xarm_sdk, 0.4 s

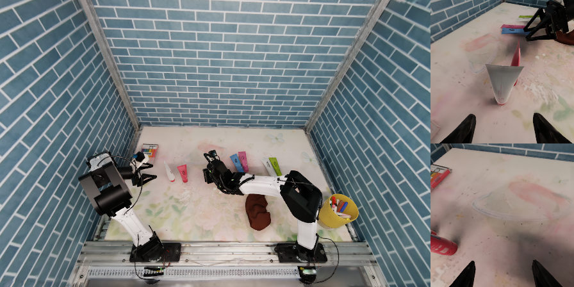R 352 86 103, 72 36 -59, 39 -92 -9, 60. L 310 356 143, 37 -81 -46, -90 -44 4, 63. Camera -143 85 893, 64 -2 -77, 0 -100 3
right.set_servo_cartesian([351.6, 85.9, 102.7, -171.3, -53.2, 15.9])
right.set_gripper_position(547)
left.set_servo_cartesian([309.8, 356.1, 143.3, 174.6, -62.5, -59.2])
left.set_gripper_position(574)

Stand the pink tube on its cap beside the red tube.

right.set_servo_cartesian([371.1, 24.8, 101.0, -173.4, -40.7, 15.5])
right.set_gripper_position(559)
left.set_servo_cartesian([309.7, 355.9, 143.3, 174.4, -62.5, -59.0])
left.set_gripper_position(572)
